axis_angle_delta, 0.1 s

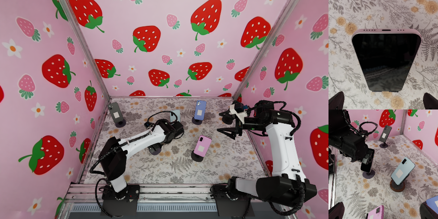R 246 -206 354, 31 88 -35, 94 -34 -1, 95. L 246 125 160, 36 36 -86, 71 -70 1, 95. Camera -114 70 888, 63 0 -77, 0 -100 0

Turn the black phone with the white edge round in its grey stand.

right position: 0.0 0.0 0.0; rotation: 0.94 0.27 0.22 0.1; gripper: 9.6
left position: 1.6 0.4 -1.9; rotation: -0.87 -0.43 -0.25 2.2; gripper: 9.6
